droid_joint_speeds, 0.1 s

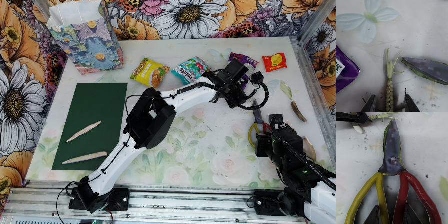R joints 20 45 3 -2 15 12, 224 -271 20, 73 -2 -68, 1 -100 3, 31. L joints -49 148 124 -27 15 17, 381 -212 28, 19 -63 -76, -95 -31 1, 35. Camera -20 30 702, 45 7 -89, 3 -100 -6

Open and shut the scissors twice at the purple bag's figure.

[0.01, 0.01, -0.02, 0.03, 0.01, 0.01, 0.71, 0.00, 0.03, -0.07, 0.08, 0.00, 0.00, 0.64]
